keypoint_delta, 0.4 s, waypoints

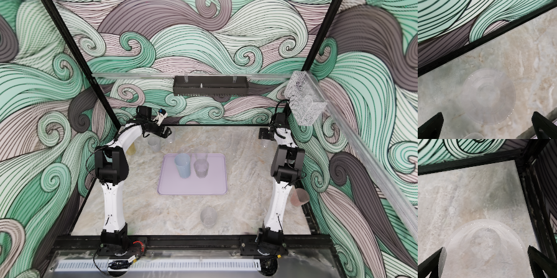R 374 799 708, 10 82 57, 98 0 -18, 96. L -271 749 716, 33 75 58, 87 0 -49, 96. Camera 879, 0 76 65, 100 0 0

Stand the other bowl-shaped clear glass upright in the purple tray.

R498501502496502499505502498 L500500500504500498496500502
